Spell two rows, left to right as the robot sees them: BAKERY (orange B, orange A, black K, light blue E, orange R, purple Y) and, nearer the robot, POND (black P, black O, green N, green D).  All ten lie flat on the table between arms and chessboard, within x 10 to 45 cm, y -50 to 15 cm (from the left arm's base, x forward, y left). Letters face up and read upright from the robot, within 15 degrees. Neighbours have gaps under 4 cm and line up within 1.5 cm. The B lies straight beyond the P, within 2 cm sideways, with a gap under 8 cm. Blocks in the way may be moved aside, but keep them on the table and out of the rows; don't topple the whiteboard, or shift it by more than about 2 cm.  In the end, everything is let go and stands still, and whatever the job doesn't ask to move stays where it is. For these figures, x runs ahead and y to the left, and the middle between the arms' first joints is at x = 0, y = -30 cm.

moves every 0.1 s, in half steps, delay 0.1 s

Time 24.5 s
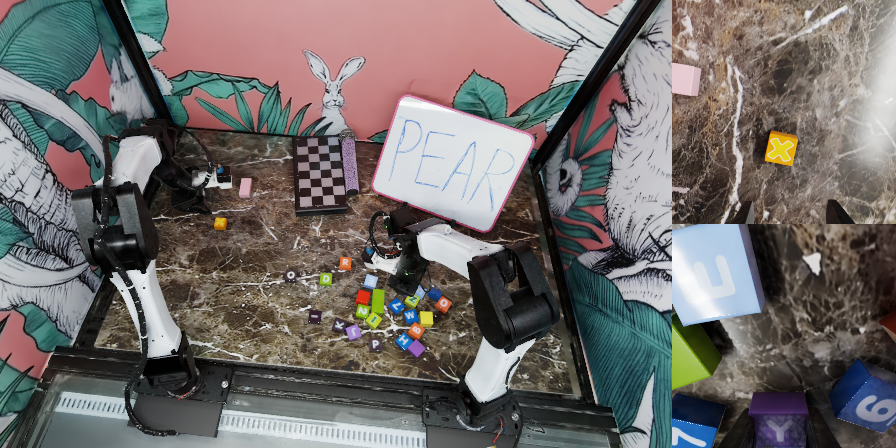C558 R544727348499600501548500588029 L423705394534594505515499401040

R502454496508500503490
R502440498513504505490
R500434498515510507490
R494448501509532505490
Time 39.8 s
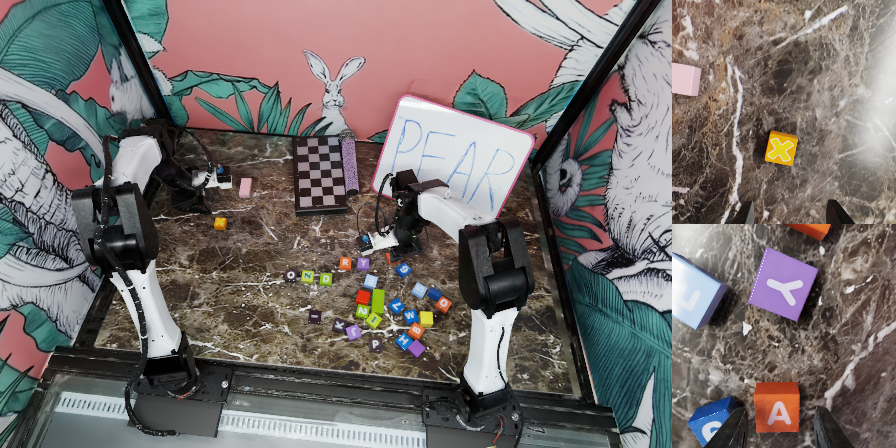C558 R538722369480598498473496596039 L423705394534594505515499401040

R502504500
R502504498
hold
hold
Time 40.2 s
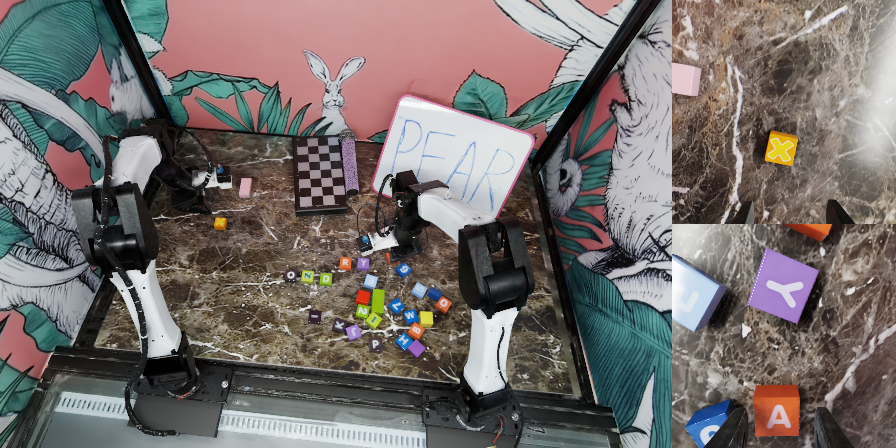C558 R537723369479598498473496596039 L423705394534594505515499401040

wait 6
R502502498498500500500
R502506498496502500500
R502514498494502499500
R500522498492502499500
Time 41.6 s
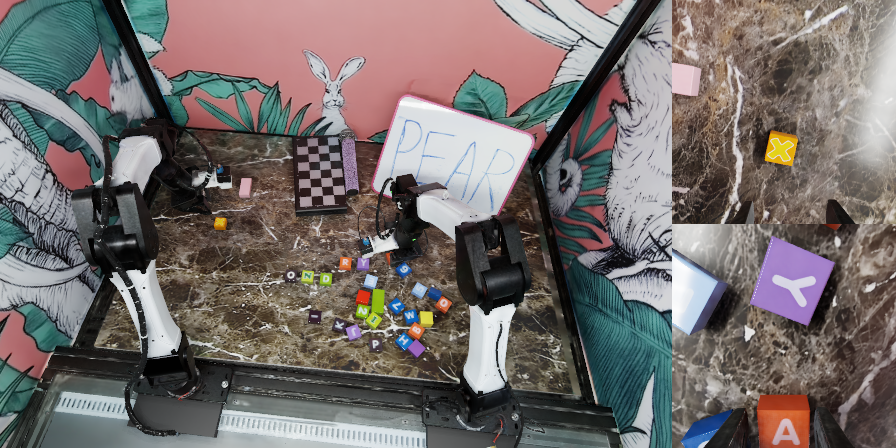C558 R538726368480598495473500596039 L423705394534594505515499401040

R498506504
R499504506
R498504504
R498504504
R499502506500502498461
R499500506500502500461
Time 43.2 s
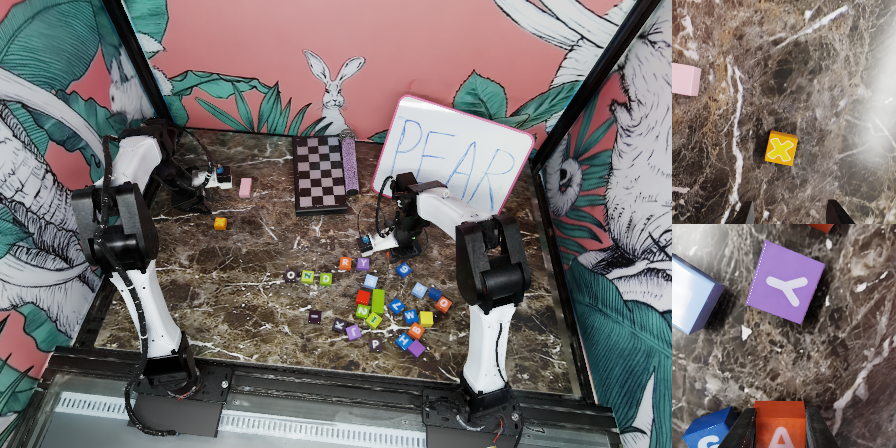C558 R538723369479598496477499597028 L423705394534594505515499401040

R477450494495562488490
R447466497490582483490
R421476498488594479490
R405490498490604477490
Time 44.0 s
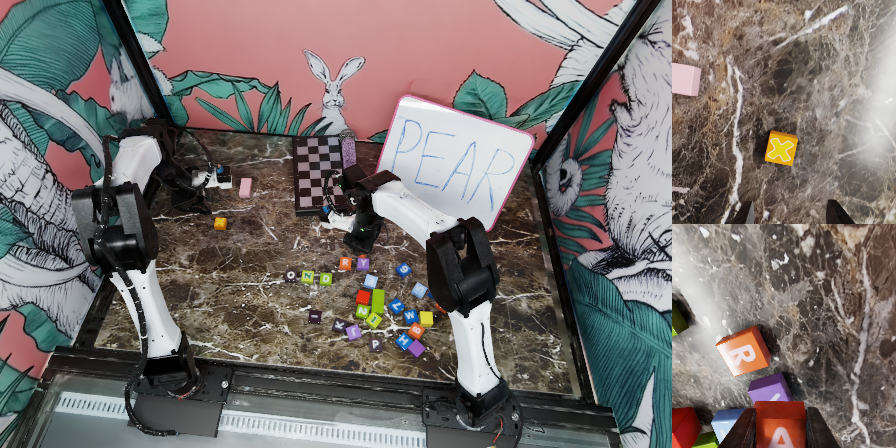C558 R512717370492600502556503583028 L423705394534594505515499401040

R408498505513624489490
R408500503516626494490
R408500505520626498490
R406500508521616504490
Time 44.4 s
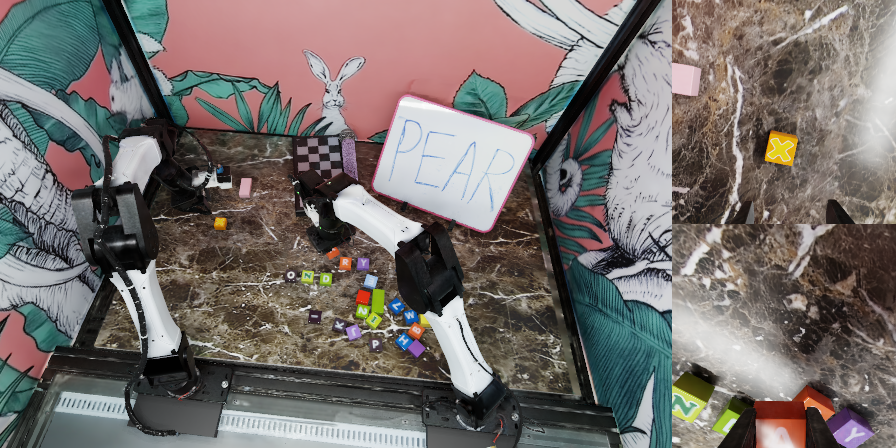C558 R496716370497600508589499546028 L423705394534594505515499401040

R406500510523606508490
R420502508521580510490
R436504505519558508490
R466516505512536501490
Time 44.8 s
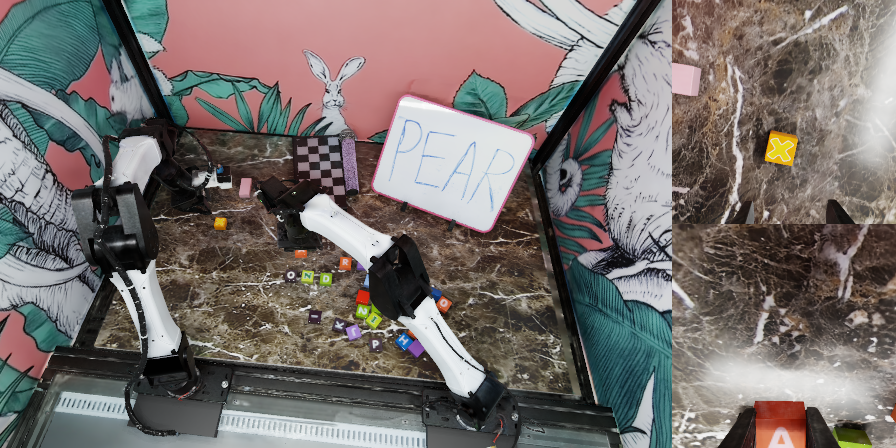C558 R478717370496598518600504499028 L423705394534594505515499401040

R483526510508520495490
R497538508505512491490
R505544506503506490490
R505538506503502490490
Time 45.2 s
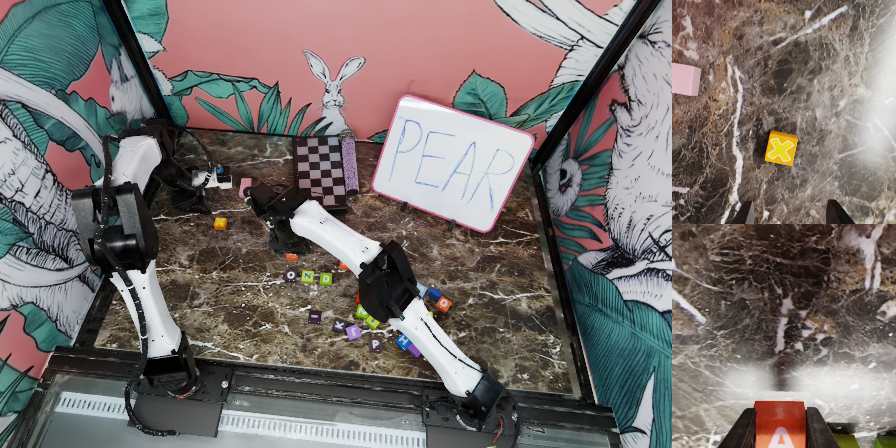C558 R476722371498598518599503491028 L423705394534594505515499401040

R505532506505500489490
R503524506505500491490
R501512508507500493490
R501502508508500495490
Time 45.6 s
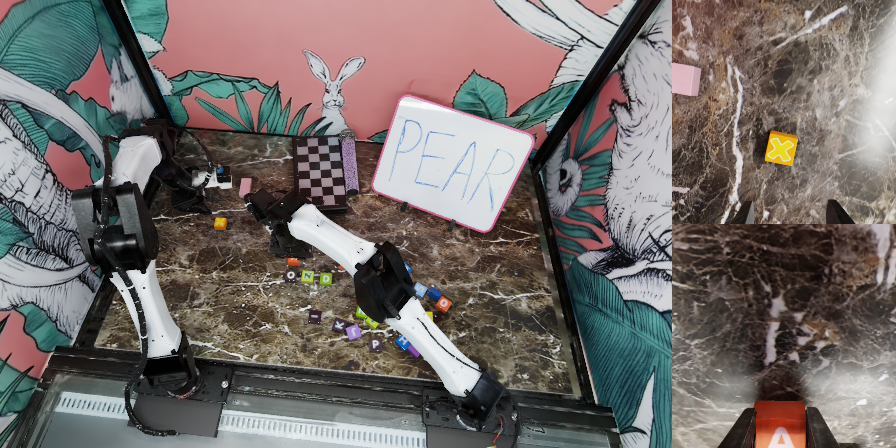C558 R476727371501599516600501490028 L423705394534594505515499401040

R499498508510500495490
R501498508510500495490
R501498508510500495490
R499500506508498497490
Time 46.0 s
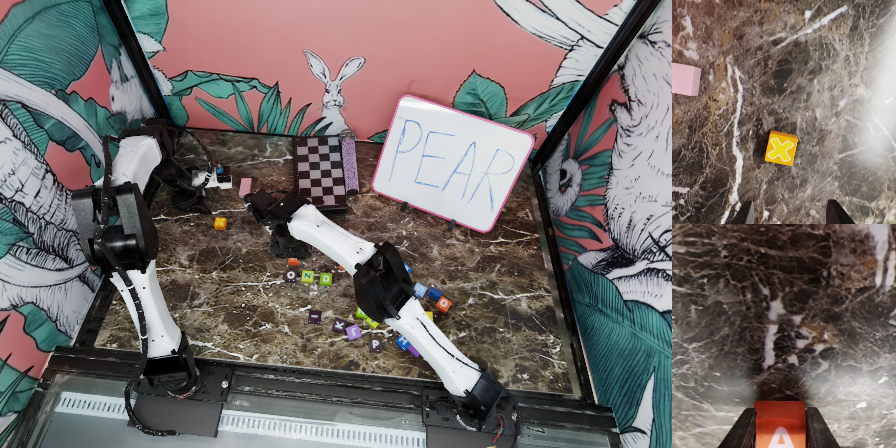C558 R477727371502598518599500490028 L423705394534594505515499401040

hold
hold
hold
hold
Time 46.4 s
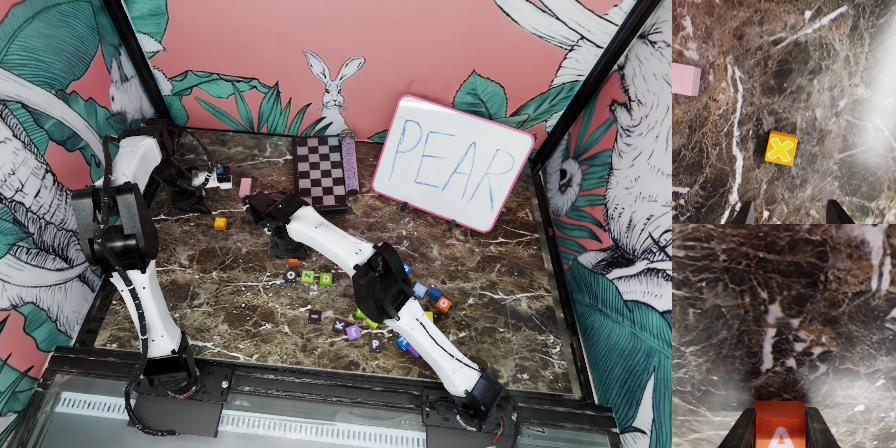C558 R477727371504598520600498490028 L423705394534594505515499401040

hold
hold
hold
hold
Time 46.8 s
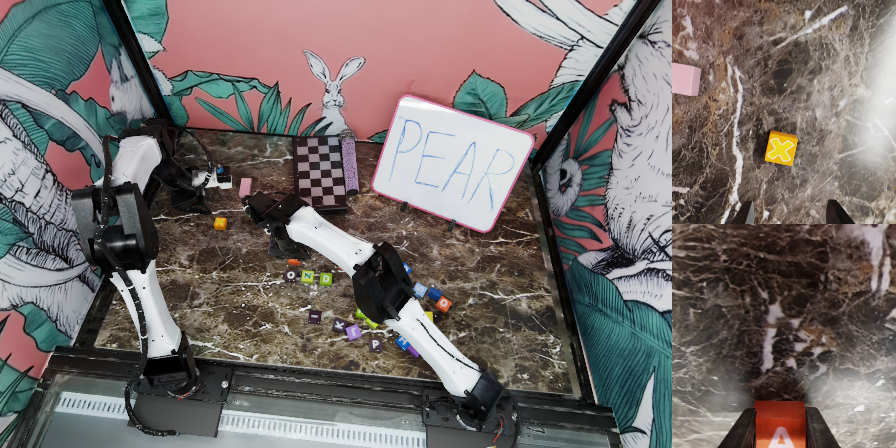C558 R477727371503598520600499490028 L423705394534594505515499401040

R500490500500500502515
R500482500500500502515
R500466500502500504513
R498446500505500508500
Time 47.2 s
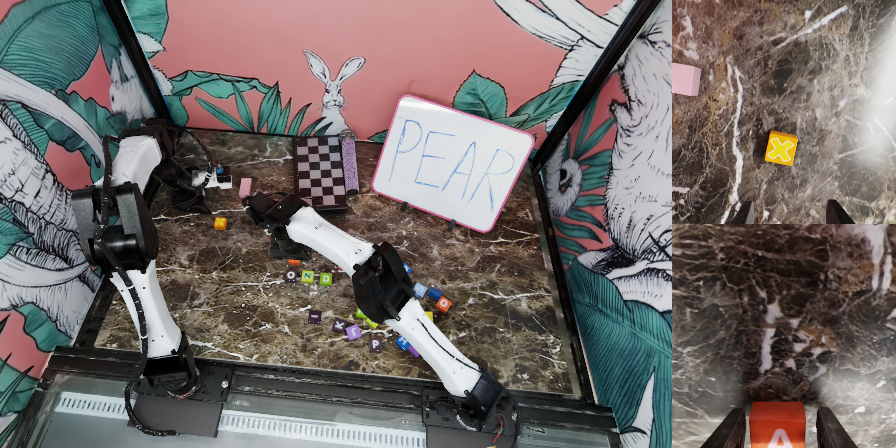C558 R477728371504598520600498490041 L423705394534594505515499401040

R494428501507492509500
R490412503509484513500
R491412489509458509500
R497424470504434504500
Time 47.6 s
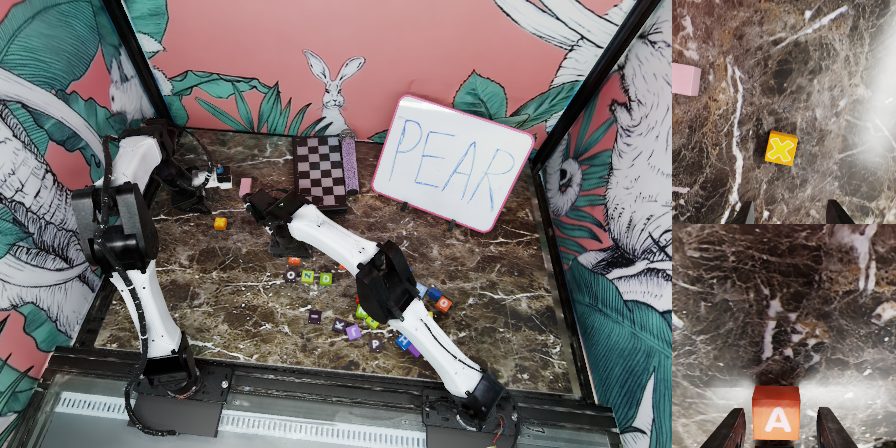C558 R477721370501598522600500496041 L423705394534594505515499401040

R521446429500404496500
R534460398495384492500
R551466370495370494500
R549462366500362502500
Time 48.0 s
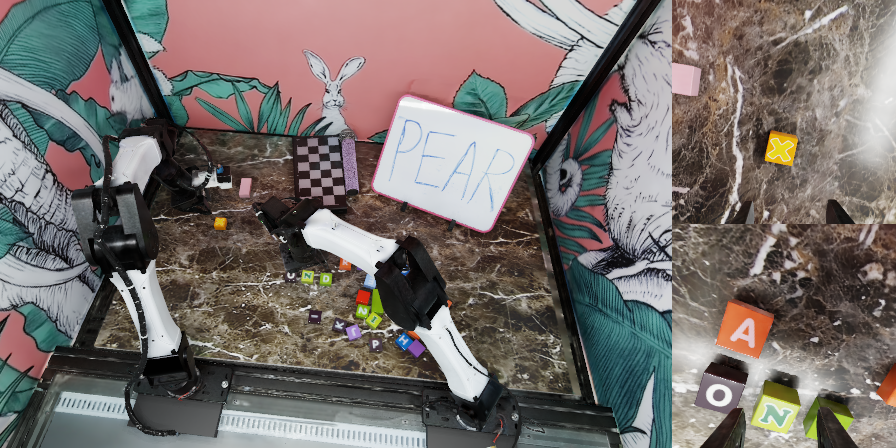C558 R488718354500599514590494543041 L423705394534594505515499401040

R555468366503370508500
R557472369505378512500
R547492393501406508500
R539508414496430504500
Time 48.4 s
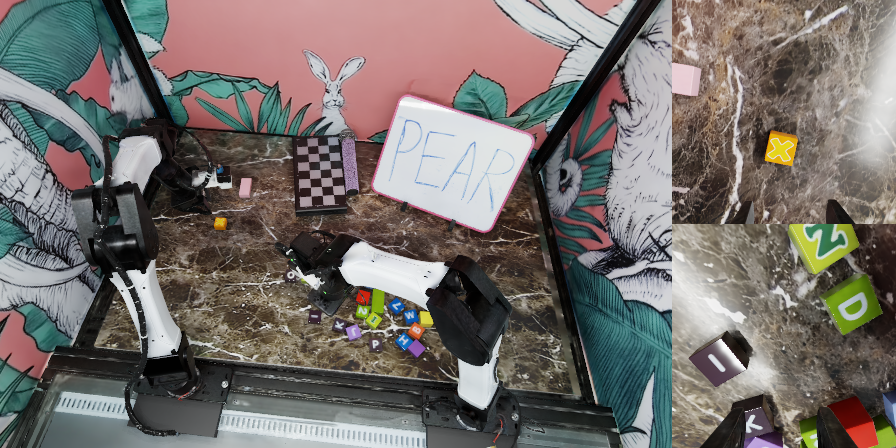C558 R503717331494599509551495586041 L423705394534594505515499401040

R513522452494458501500
R503530474492476497500
R489522491492486499500
R487524495492492497500
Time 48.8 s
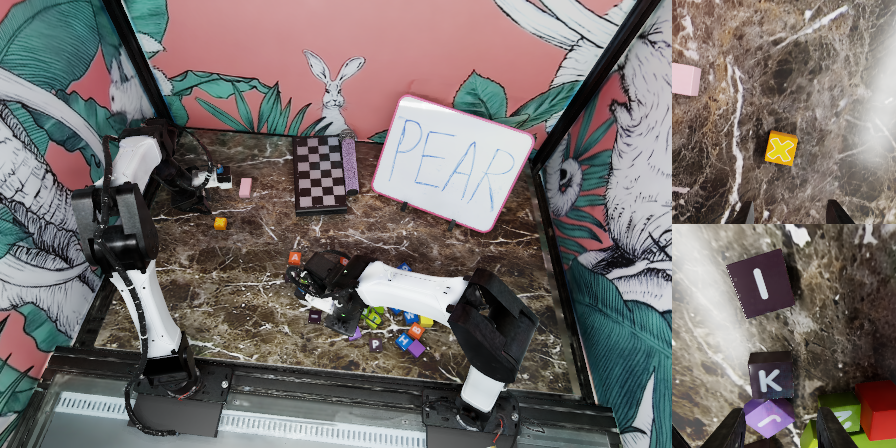C558 R507720325495600507536496593041 L423705394534594505515499401040

R489522493492494497500
R489512493494496499500
R487502495494496503500
R487500495
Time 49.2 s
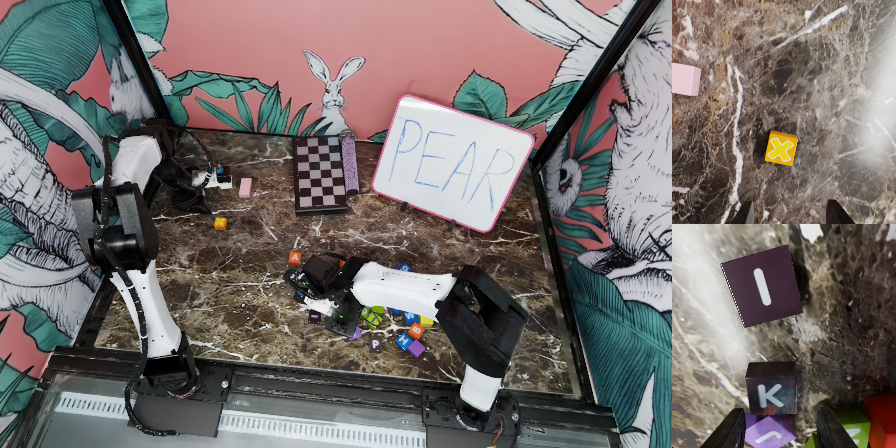C558 R507723325497600505535496594041 L423705394534594505515499401040

R489500495
R489500495
R489500495
R492498497
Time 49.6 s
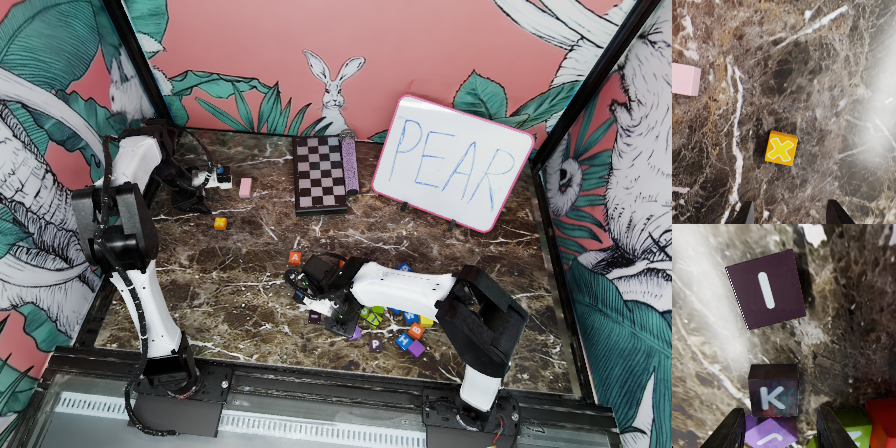C558 R506724325497600504534498594041 L423705394534594505515499401040

R492496499
R492494501
R496496500
hold
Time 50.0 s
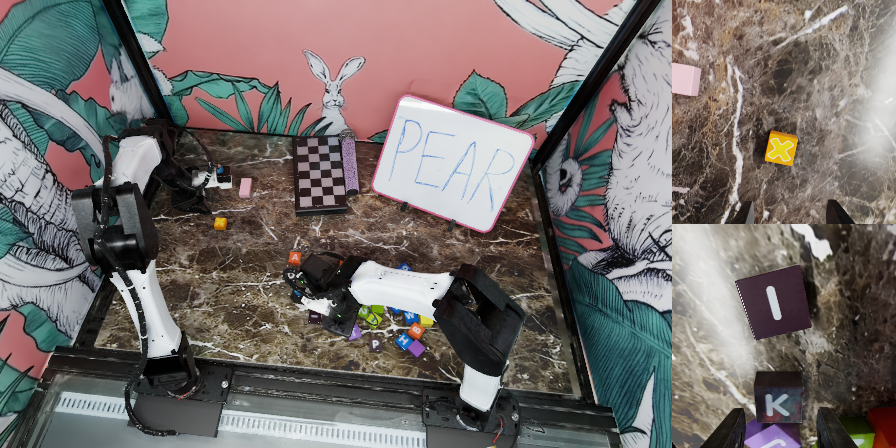C558 R505723325495600503534499594041 L423705394534594505515499401040

hold
hold
R502504498500500496500
R502510498
R502516498497500494500
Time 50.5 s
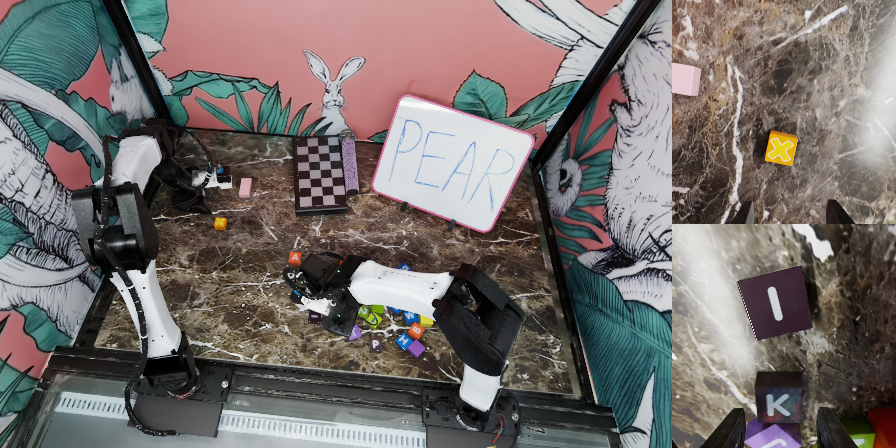C558 R505724324496600502533499594041 L423705394534594505515499401040

R504522500497500492500
R502520502497500492500
R502518502497500494500
R502510502
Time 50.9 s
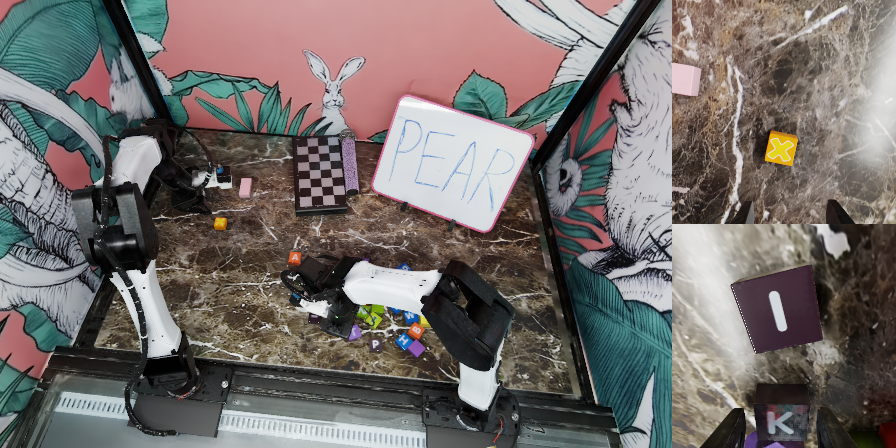C558 R505727324499600500533500594041 L423705394534594505515499401040

R502504502
hold
hold
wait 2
R500502502502502498460
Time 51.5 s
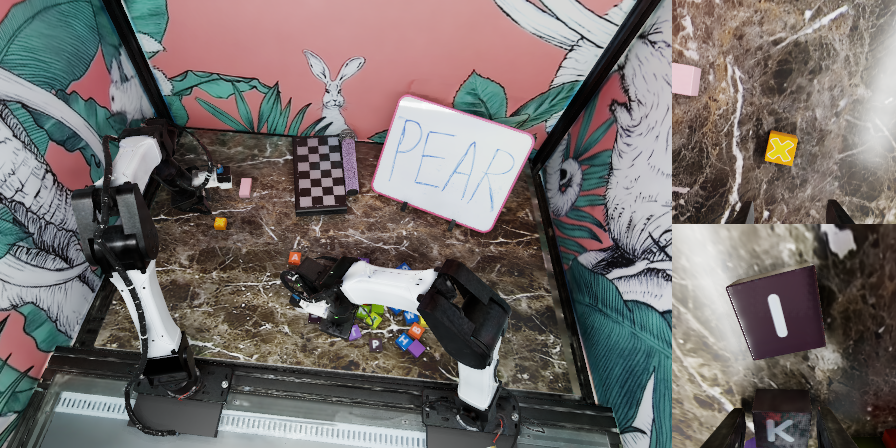C558 R505728324500600499533501594041 L423705394534594505515499401040

R500500502502502500460
R502500502502500500472
R502500502502500500472
R502500502502500500472
R502492502
R502484500502502502490
R502466500505502506490
R502450500507502509490
R506436499505514508490
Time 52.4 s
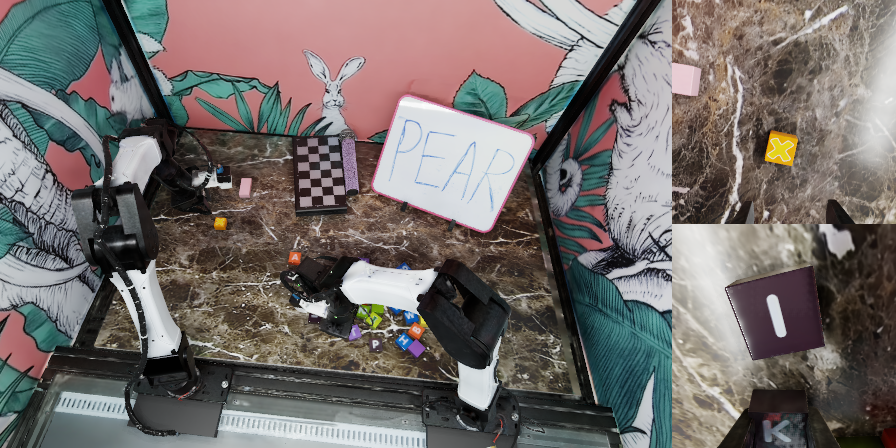C558 R505726324499600500533500594028 L423705394534594505515499401040

R512434497503528506490
R508450523495568494490
R499462550491602489490
R474476601491638487490
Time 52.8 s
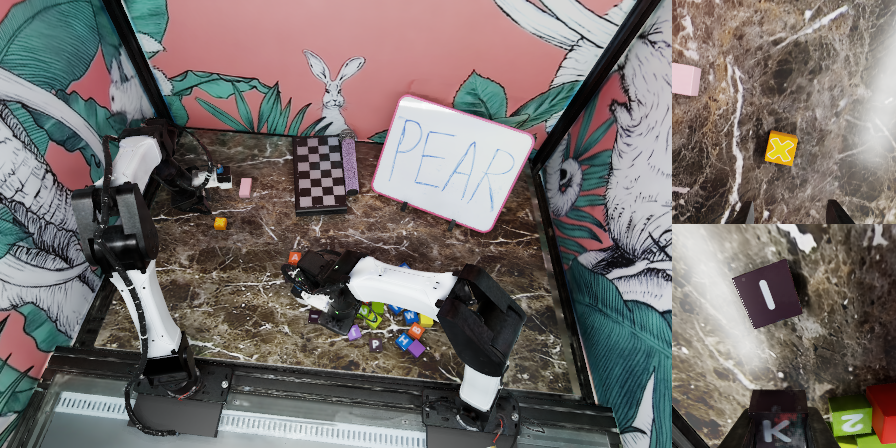C558 R503717327498600501553500585028 L423705394534594505515499401040

R468496634488660483490
R459506651491658489490
R454504654496650496490
R461500627502614504490
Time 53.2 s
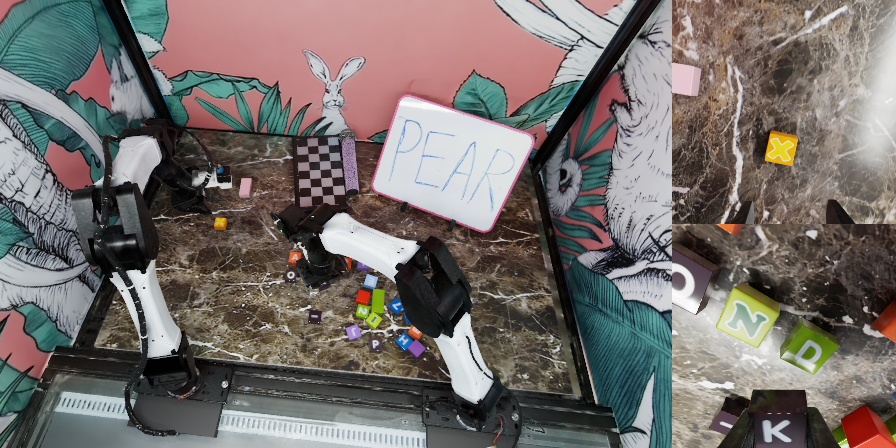C558 R492718354500600501596500527028 L423705394534594505515499401040

R466498602505582508490
R489512553498550502490
R501528526494530497490
R515544505489518491490
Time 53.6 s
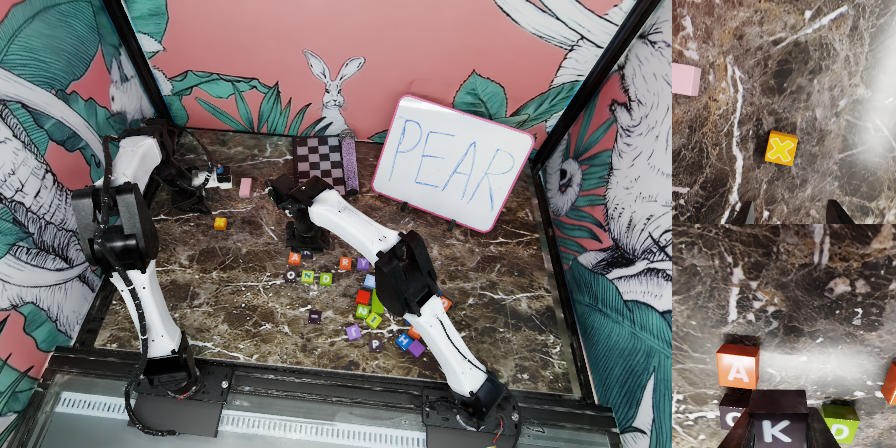C558 R485718368495600505600505496028 L423705394534594505515499401040

R516552500489512491490
R514546501491508493490
R512538503493506495490
R511526505496506496490
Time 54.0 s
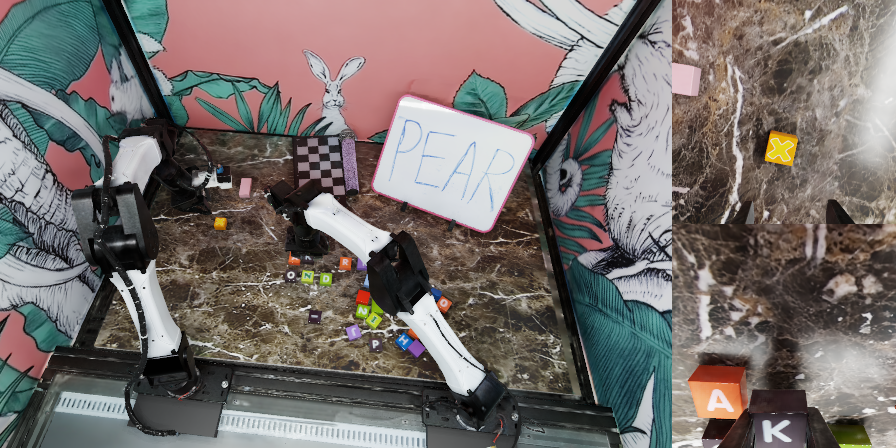C558 R486725367499600501600501494028 L423705394534594505515499401040

R509518507496506498490
R509512507498506498490
R507508509498506498490
R509506507498506498490
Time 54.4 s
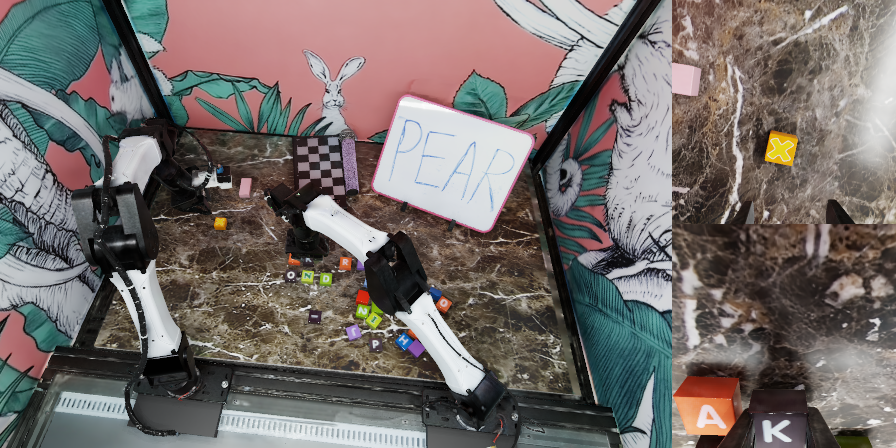C558 R486726367500600500600500494028 L423705394534594505515499401040

R511506507498506498490
R512506503498504498490
R510506499
R506506497
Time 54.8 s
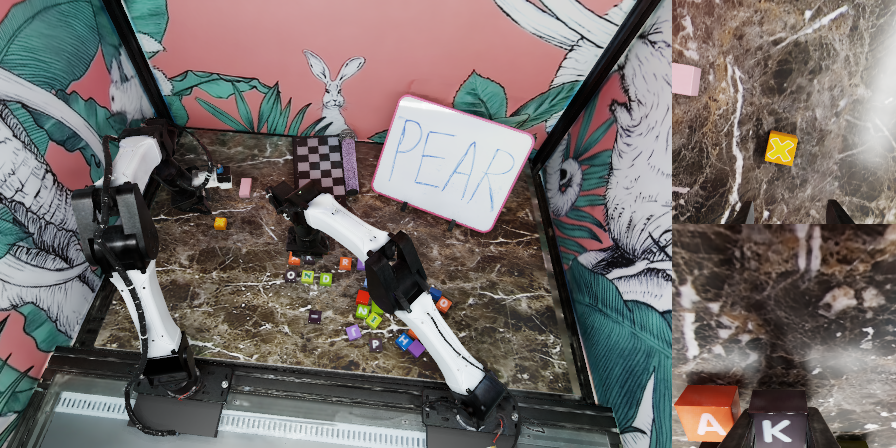C558 R487727369500600500600500491028 L423705394534594505515499401040

R502504496
hold
hold
R498490498500500502514
R498482498502500502509
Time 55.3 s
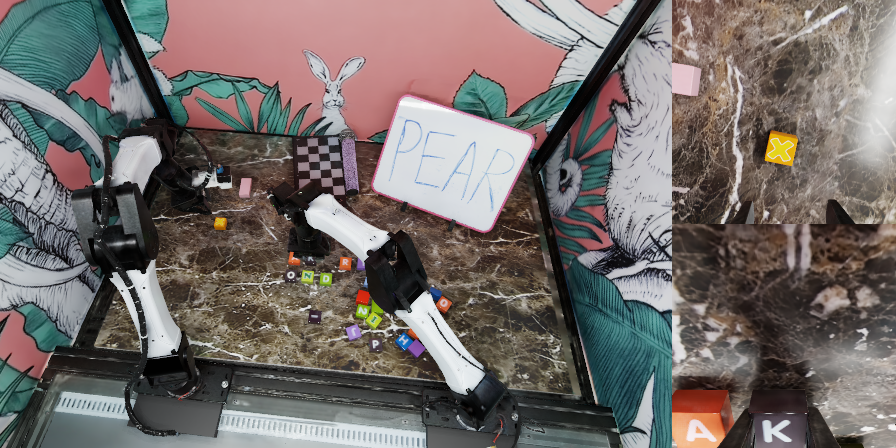C558 R487727368501600499600499491028 L423705394534594505515499401040

R498464498505500506508
R498444500507500507500
R492422503513492513500
R485398512518484518500
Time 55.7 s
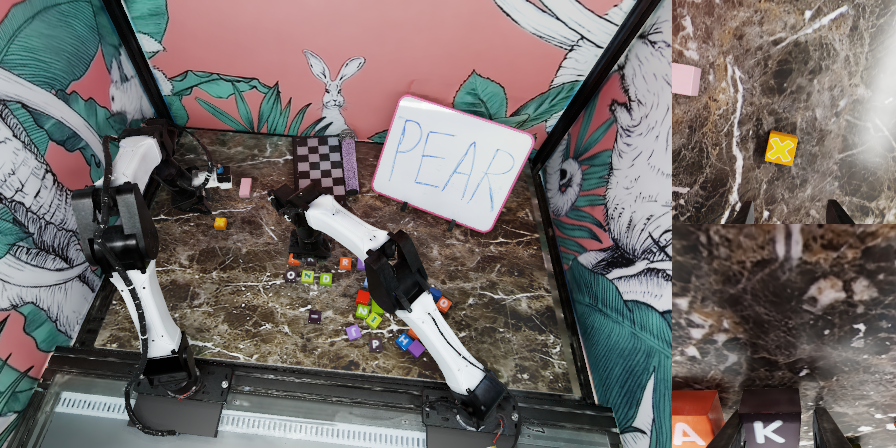C558 R488727367501600498600499491037 L423705394534594505515499401040

R490394497520454522500
R494402484522428522500
R524430441518396516505
R540446417518374514505
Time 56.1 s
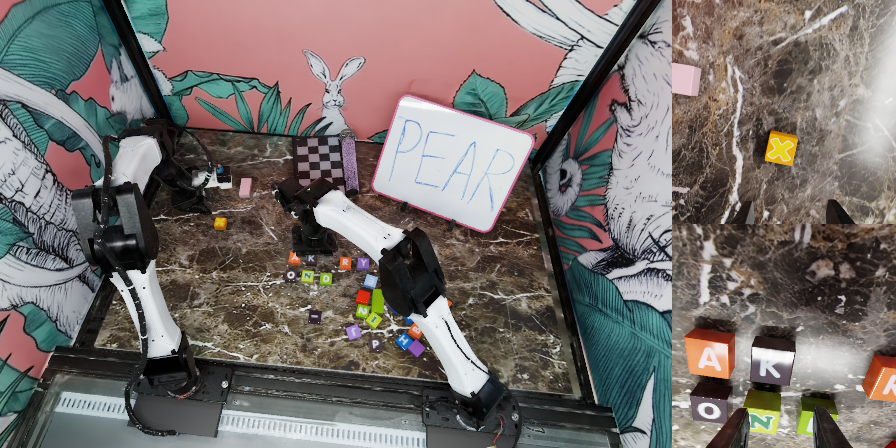C558 R491717362495600501599504516039 L423705394534594505515499401040

R557458392520358516500
R561460385524350522500
R560462377535346529500
R556464378542344536500
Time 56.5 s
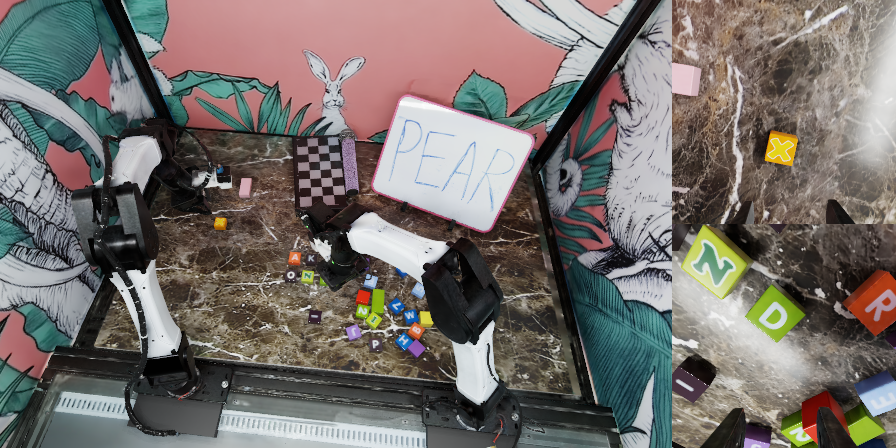C558 R509715340492600498569507572041 L423705394534594505515499401040

R558478377546358535500
R558492383546374535500
R543512409535408527500
R529524433524434520500
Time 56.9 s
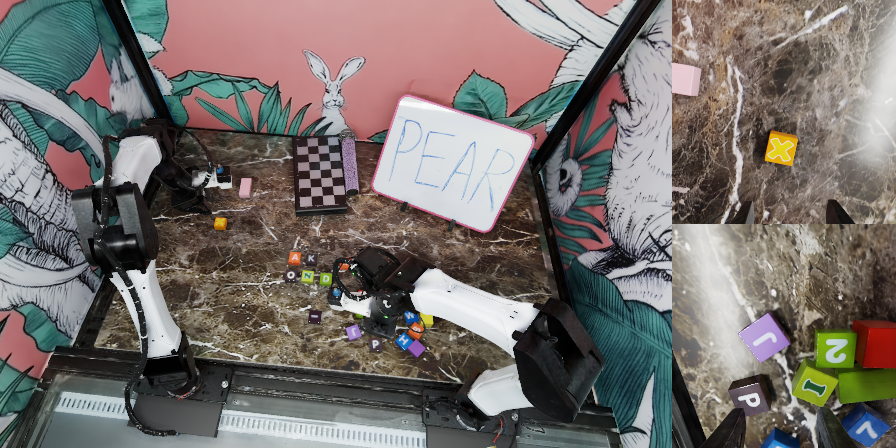C558 R525715317479598505516499599041 L423705394534594505515499401040

R501528470513460511500
R489530489505474506500
R478518502503484506500
R478516504500488504500
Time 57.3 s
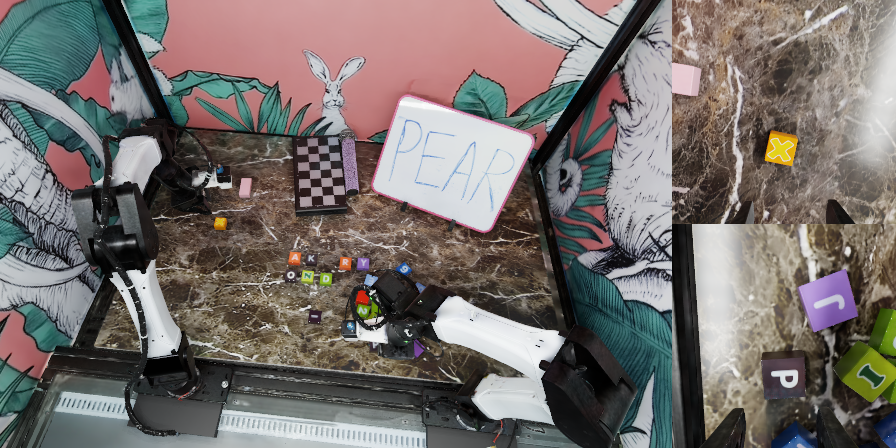C558 R528721313478598504502497600041 L423705394534594505515499401040

R482508502501490506500
R484504500501492506500
R484498500503492508500
R486496499503492508500
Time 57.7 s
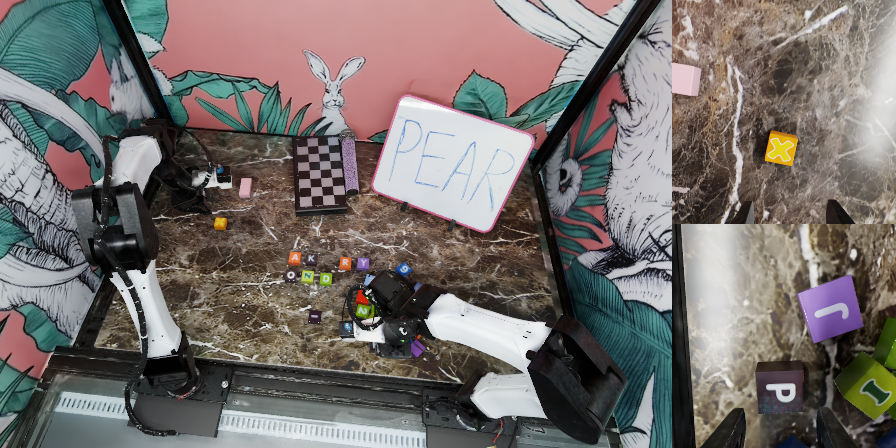C558 R527723313479598503501497600041 L423705394534594505515499401040

R486498497501492506500
R488496497501492506500
R488496497501494506500
R492498497500496504500
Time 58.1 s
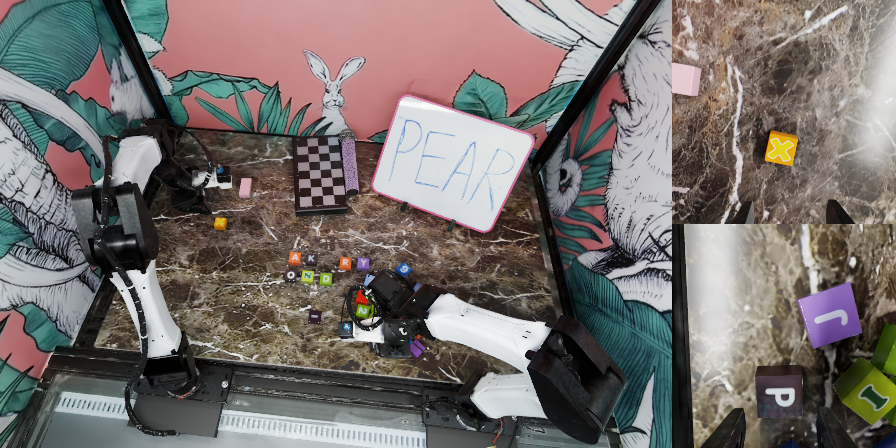C558 R526723313477597503499497600041 L423705394534594505515499401040

R494498499
hold
hold
hold
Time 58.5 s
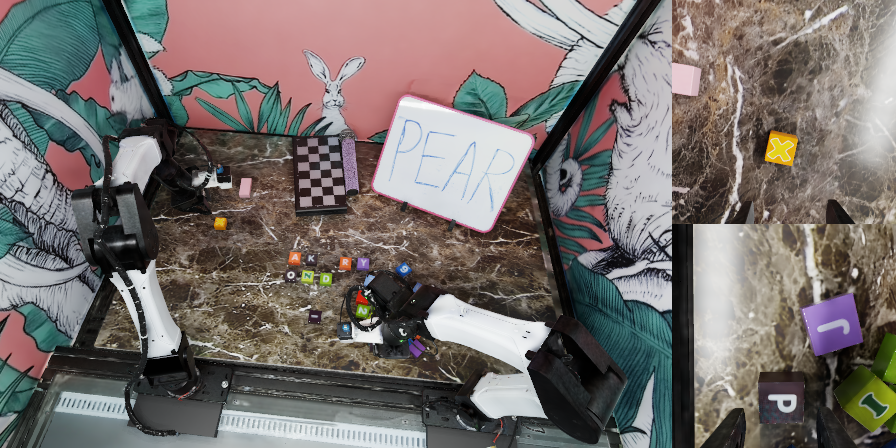C558 R526722313476597503498497600041 L423705394534594505515499401040

hold
R500500502
R500502502
R500514502498500496500
R500522502495500494500
R500530500493500493500
R500528502495500492500
R498518502
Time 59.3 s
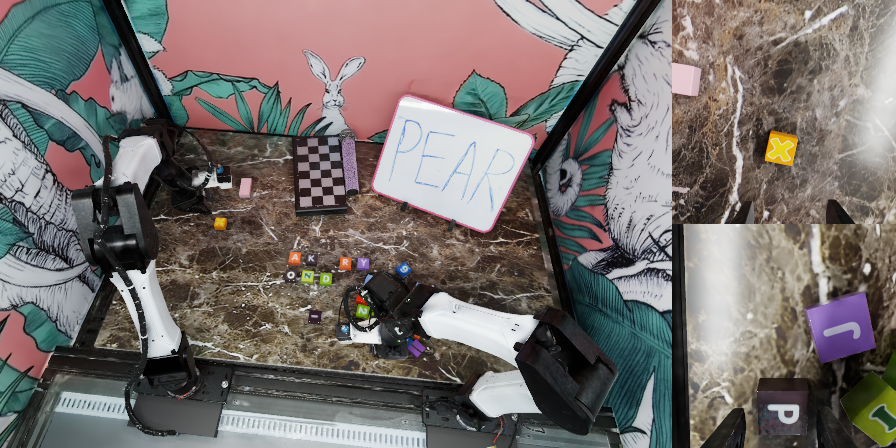C558 R526726313479598500498500600041 L423705394534594505515499401040

R498512502
R500506502
R502506502
R504506500
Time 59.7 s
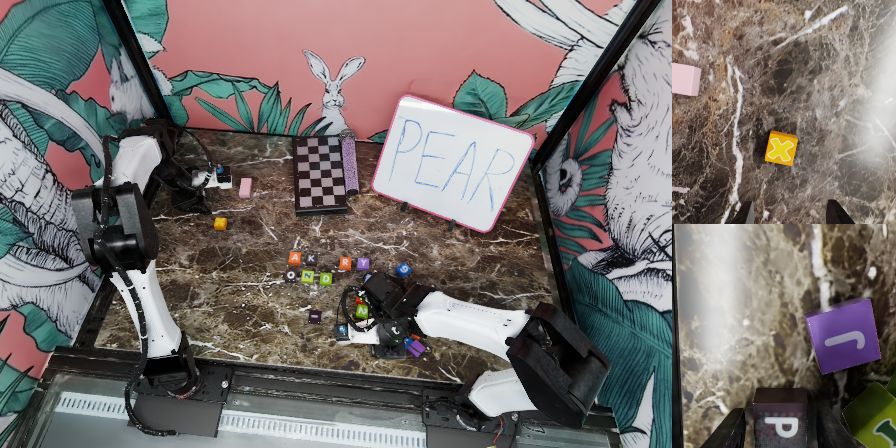C558 R525727313479598500497499600041 L423705394534594505515499401040

R504506500
R506506499498500496460
R504504500498500498460
R504502500500500498472
